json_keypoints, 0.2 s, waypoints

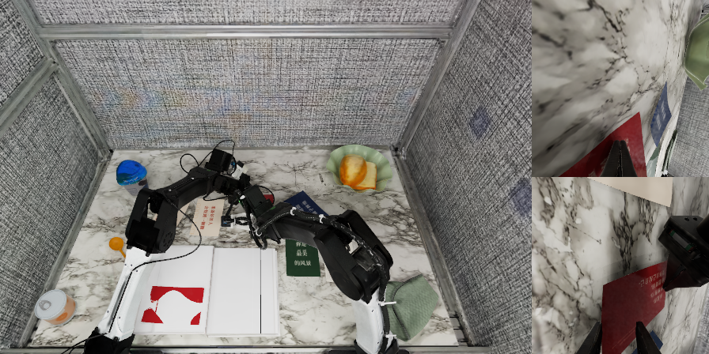R 394 -26 49, 54 16 -83, 84 -1 55, 31. L 515 -21 15, 11 -79 -60, 2 -60 80, 0. Camera -124 -53 888, 64 0 -77, 0 -100 0
{"right": {"points": [328.8, -44.6, 148.2, 372.7, -25.6, 35.3, 415.0, -25.9, 63.0]}, "left": {"points": [501.8, 73.9, 87.3, 515.6, -27.1, 23.3, 515.2, -15.1, 7.3]}}

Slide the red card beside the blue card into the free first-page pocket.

{"right": {"points": [332.6, -42.7, 150.5, 379.1, -22.4, 38.9, 420.4, -23.4, 67.2]}, "left": {"points": [493.8, 76.2, 80.0, 501.9, -23.8, 13.4, 500.5, -11.4, -2.3]}}
